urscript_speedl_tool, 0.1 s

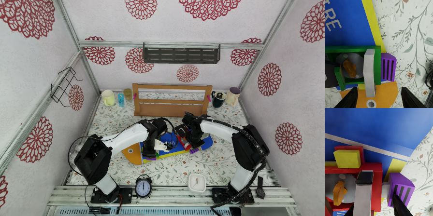R 189 828 402, 0 100 -1, 49 0 -87, 42. L -57 788 343, 0 100 1, -5 1 -100, 63. Camera 876, 1 77 64, 100 -1 0

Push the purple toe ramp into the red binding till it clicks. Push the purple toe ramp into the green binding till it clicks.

speedl(in_tool([0.001, 0.005, 0.001, 0.00, 0.00, 0.00]), a=5) # right
rq_move(31) # right
speedl(in_tool([0.000, 0.000, 0.000, 0.00, 0.00, 0.00]), a=5) # left
rq_move(82) # left
